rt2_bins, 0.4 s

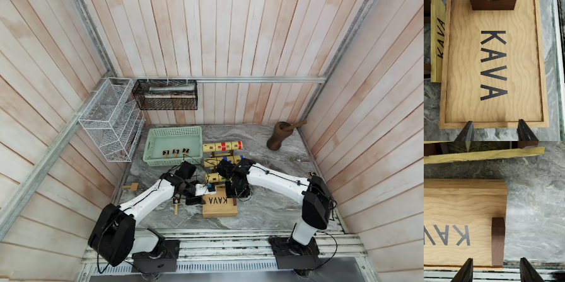R 196 -52 113, 0 1 -100, 1 -100 -1, 44. L 193 97 99, -1 -56 -83, -100 0 1, 41. Camera -118 62 904, 63 -1 -77, -2 -100 0

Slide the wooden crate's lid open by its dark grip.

0 128 128 117 128 128 128 136 127 127 119 128 128 128 145
